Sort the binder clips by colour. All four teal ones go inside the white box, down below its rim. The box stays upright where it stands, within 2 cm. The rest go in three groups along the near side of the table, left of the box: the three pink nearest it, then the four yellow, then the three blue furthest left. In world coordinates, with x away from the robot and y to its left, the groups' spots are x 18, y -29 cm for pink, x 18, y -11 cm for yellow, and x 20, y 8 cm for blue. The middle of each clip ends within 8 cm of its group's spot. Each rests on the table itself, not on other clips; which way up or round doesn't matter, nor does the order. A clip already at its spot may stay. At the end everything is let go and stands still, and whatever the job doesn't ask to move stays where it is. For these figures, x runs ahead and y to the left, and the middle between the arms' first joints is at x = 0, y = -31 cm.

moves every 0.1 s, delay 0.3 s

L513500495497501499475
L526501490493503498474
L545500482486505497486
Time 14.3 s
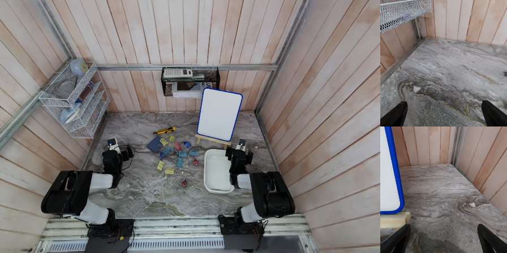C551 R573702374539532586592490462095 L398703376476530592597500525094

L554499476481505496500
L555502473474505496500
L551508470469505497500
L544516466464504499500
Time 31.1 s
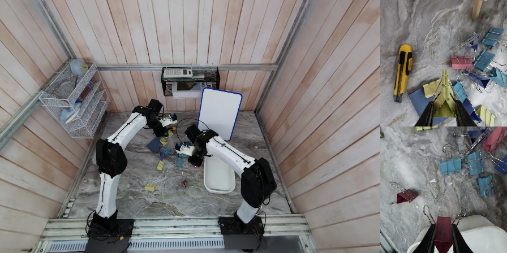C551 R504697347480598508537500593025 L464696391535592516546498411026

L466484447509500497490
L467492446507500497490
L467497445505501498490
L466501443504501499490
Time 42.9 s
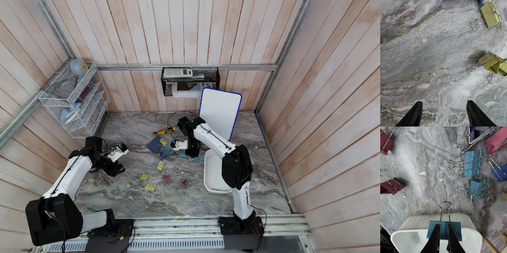C551 R507697357500600498520502598013 L411701344525593527577497436056

R545520505501487502490 L551499546499468505500
R525535505501489502490 L551500544499469505500
R506544502502491503490 L551501540499472504500
R497546503503493503490 L550502536498474504500
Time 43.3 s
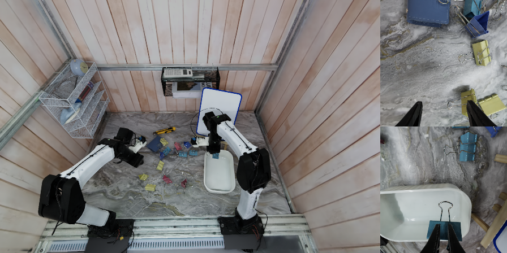C551 R532696361499600499515501599013 L432702355516596523587497451056

R496542503503495503490 L539503527498479504500
R495538503503497503490 L529503519498483505500
R496531502502498503490 L511502508499488505500
R496525500502498503490 L501502502499492505500
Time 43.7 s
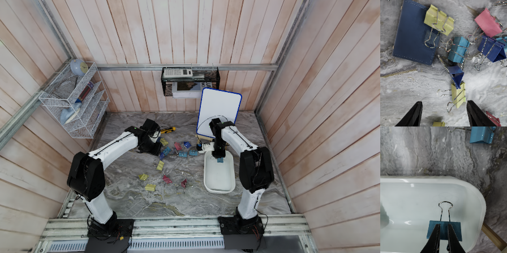C551 R537708360499600498508502600013 L452702368510597523595497470056

R496518499501498503490 L495502499500494504500
R497515497500498503490 L495502500501496504500
R497511496499498502522 L497501502502498504500
R498509494498499502522 L497501502502498504500
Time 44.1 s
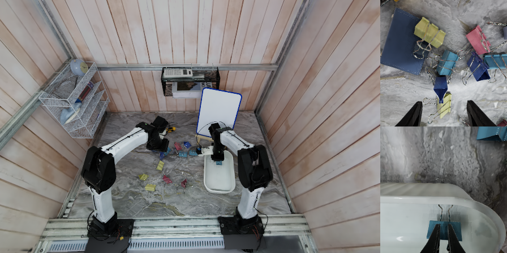C551 R536716361498600501507499600013 L459703371507597522598497480056

R498508493498499502518 L497501502501499503500
R498507492497499502500 L498501501
R499497490497499502500
R499486488497499502500
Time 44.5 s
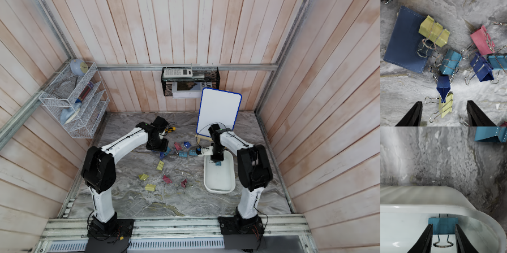C551 R536718362498600503507497600034 L457703371505597522598499482056

R500470488497499501500
R500454490
R498448497
R498452498
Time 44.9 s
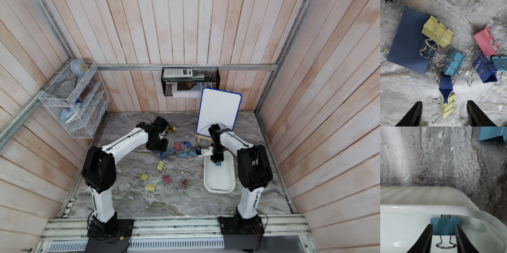C551 R536718361497600502507499600034 L457703371503597523599501483056

R500471494
R501485490497499501500
R501493489497499501500
R500494492
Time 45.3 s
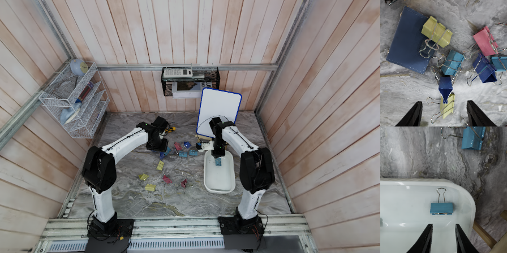C551 R536705362497600503507497600034 L457703371503597523598501483056

R499494494
R498494495
R498494496
R499494497
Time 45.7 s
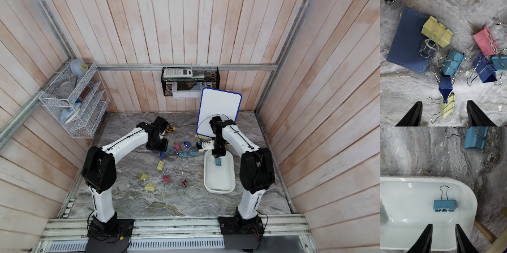C551 R536703361497600500507500600034 L457703371503597523598501483056

R500496499
hold
hold
hold
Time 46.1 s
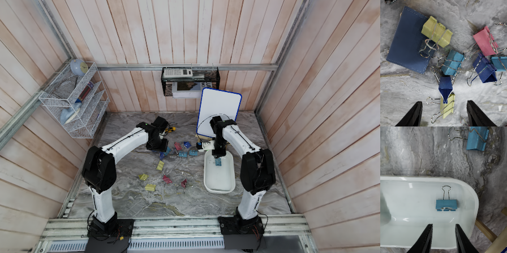C551 R536702360496600500506500600034 L457703371503597523598501483056

hold
L503512503500501500500
L505524507500503500500
L505531507500503500500
L503534504501503499500
R493502503500506500510 L501528500
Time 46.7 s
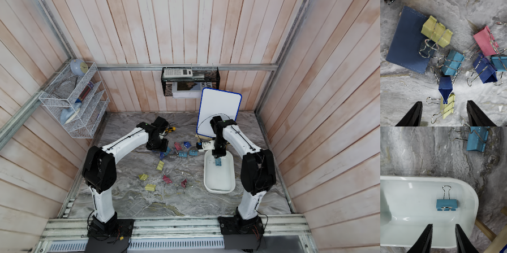C551 R536702360496600500506500600034 L457704372503597522598501483056

R486502505500513501510 L501521500
R480503508501523502505 L502514503
R474504510501530503500 L501512502
R473506511501535504500 L500510500
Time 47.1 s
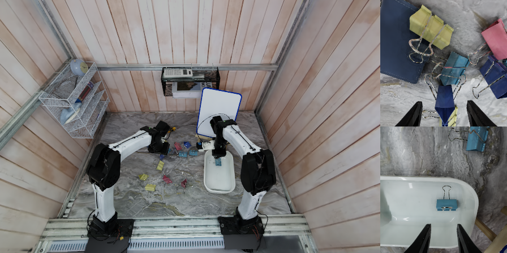C551 R535702360496600501508500600041 L458713372502598521598502481056

R474507513501538504500 L499508498
R475506514502539504500 L499506498500501500460
R475505514503540504500 L499505498500501500460
R476505514503540504500 L499505498500501500462
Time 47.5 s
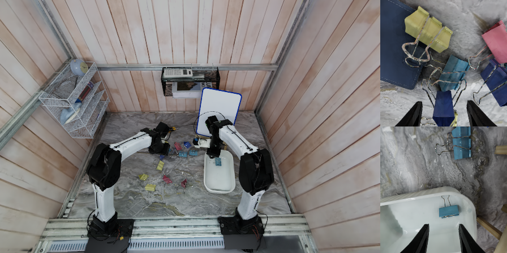C551 R529702361494600503532499595044 L458715373504597523598501481056

R477505515504541504500 L499505498500501500475
R479506516504541503500 L499505498499501500475
R479506517505541502500 L498505498499500500475
R480506517505541501500 L497492496
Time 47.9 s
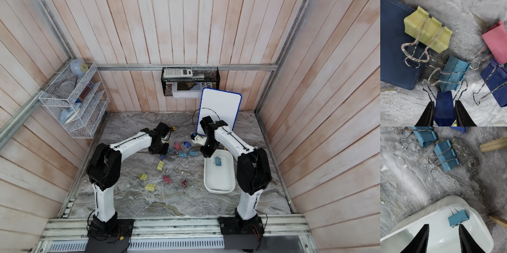C551 R523702362493600506563500578044 L458715373504597523598501480025

R480505518506541501500 L497480494
R480505519507542500500 L496464493
R480505519508542500500 L495448493
R478505520508541499500 L491440492
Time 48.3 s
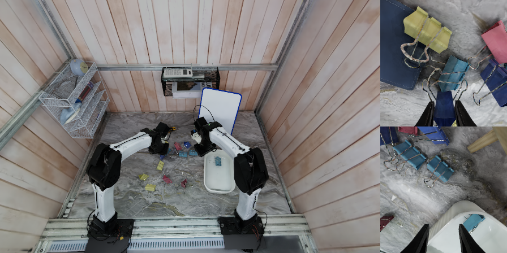C551 R516703364493599510586501551044 L458715373504597523598501480025

R478505520508541499500 L486439489503500498490
R480504520508536499500 L480451483
R484505517507531498500 L475463481
R492504513505522497500 L479476486
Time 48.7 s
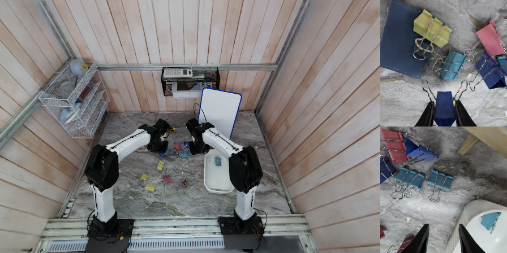C551 R509704367497599515598500518044 L457707371503598521598501480025

R498504510504515497500 L485485489
R502504507503509496500 L493489494
R503504507503506496500 L495491496
R502504507503504496500 L495490496
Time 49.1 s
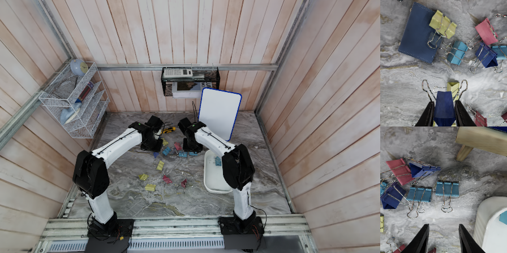C551 R503704370501598519600501493044 L452698367504597523598501479025

R501504508503503497500 L496490497
R500504506503502497500 L496490497
R499503504502501498500 L497491498
R498500504 L498494500
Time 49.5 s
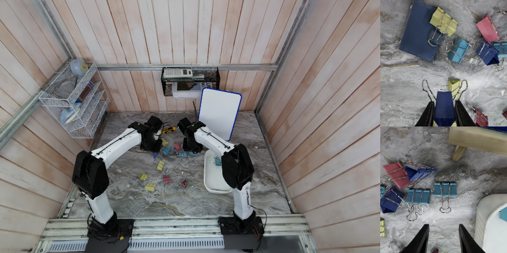C551 R504704371503598519599499488044 L452697366504598522598501479025

R498499503
R499499503
hold
hold
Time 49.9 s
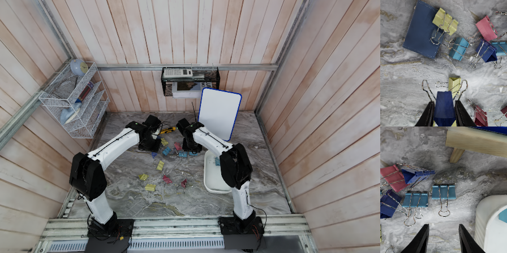C551 R504705371506598521599497487044 L451695366504597522598500480025

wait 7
R500512502 L488501494
R499523504500498501500 L476501487
R500531502 L457501476
R502535498499497500500 L446496469
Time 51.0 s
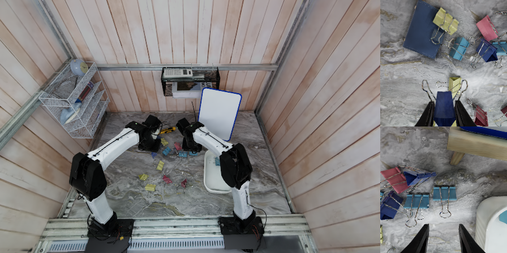C551 R504705372506597522599497487044 L450695366504597522598500480025

R502529497 L442494466503502500490
R501522499 L442496466503503500490
R500516499 L444500466502504500490
R501514498 L444502466501505500490
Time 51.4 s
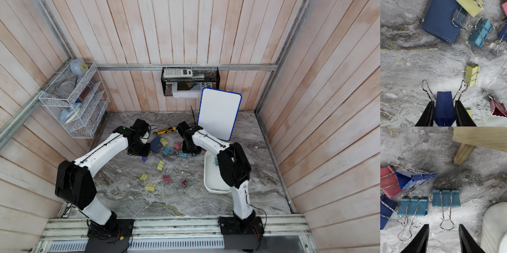C551 R503711372506597522599497488044 L438696360503598520598501482025

R502511496 L444505465501506500490
R503509495 L445507464500507500490
R503508495497499499460 L455525469499507499490
R504508494497499499460 L465542477498508499490
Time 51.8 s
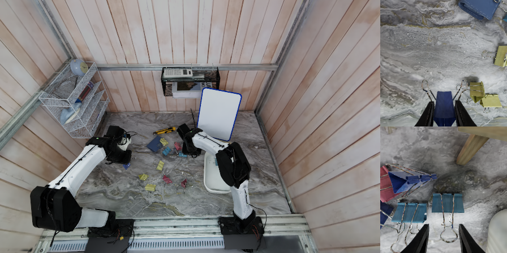C551 R503716373504597524599498489044 L414694348502597524599502485025

R504507494497499499478 L484552487499509499490
R504507494497499499480 L496550498501508499490
R504507494497499499480 L503538506504507499490
R504507495497500499480 L503528508505504499490
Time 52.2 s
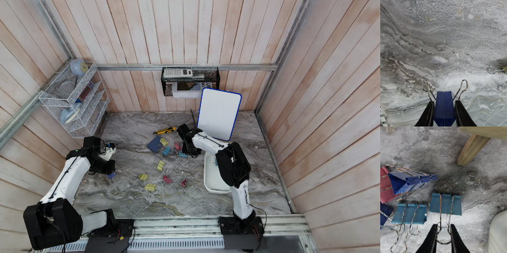C551 R503716373504597524599498489021 L397702337502598521599501486025

R505494493 L502516506505502500525
R506481491 L502509504504501499525
R506465490 L502505502502501499522
R506449490 L503504500
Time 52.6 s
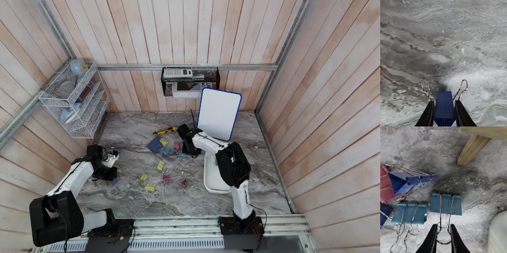C551 R503716373504597524599498489021 L397713336503598521598501480026

R507441489 L505488496
R508439488503500503490 L506473494
R512448481503500503490 L523465502500511499500
R515458478503500502490 L538465510500522499500
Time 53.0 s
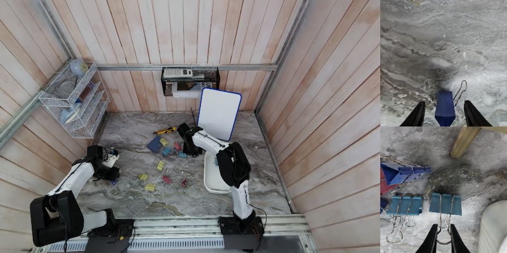C551 R505712371507598519599495489021 L396714337503597523598502480049

R511471484 L549481512498531498500
R506481491 L548494509495533498500
R502487497 L544503506494534499524
R500488499 L542503507496535499524
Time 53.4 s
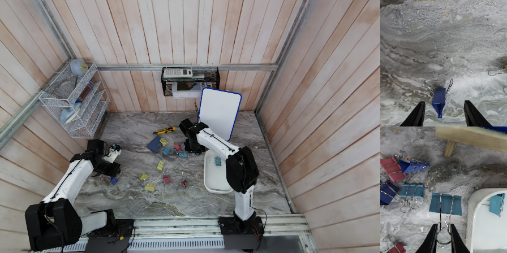C551 R508700366505598520599497489021 L403703341505596527594504467049

R500488500 L541502508498536499513
R500488500 L539501508499537499500
R500488499 L539501508499537499500
R500488500 L539501507498538498500
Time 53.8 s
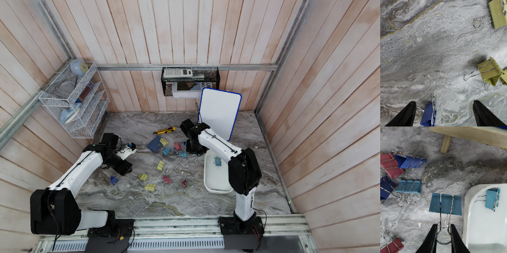C551 R509699364506598520599496489021 L416702345513597519578502437072

R500488500503500502490 L539501507498538498500
R500490501 L540502506498538498500
R500494501 L541503505497539499500
R499498501 L543502505497539499500
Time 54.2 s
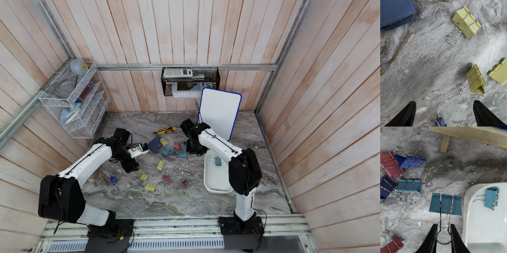C551 R509698364506598520599496489021 L427702350519597514550503413072

R499501501 L545503505497538499500
L547503504496537499500
R500501502 L544504502496532499500
L540504501495527499500
